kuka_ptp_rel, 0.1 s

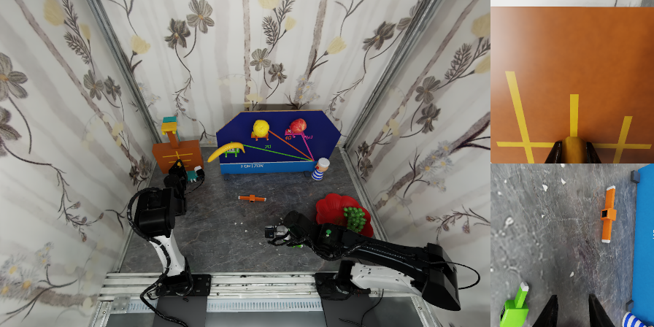R joints 60 64 39 -29 18 -42, 189 -81 124, 53 33 -78, 82 0 57, 28. L joints 11 110 40 69 1 90, 487 383 159, 99 14 -2, -2 0 -100, 22. Camera -119 86 912, 63 -2 -78, -1 -100 1

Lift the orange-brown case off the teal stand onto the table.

R: GRIP(26.9)
L: PTP_REL {A1 0.12, A2 -1.65, A3 -2.48, A4 0.91, A5 0.10, A6 0.03}
L: GRIP(0.0)
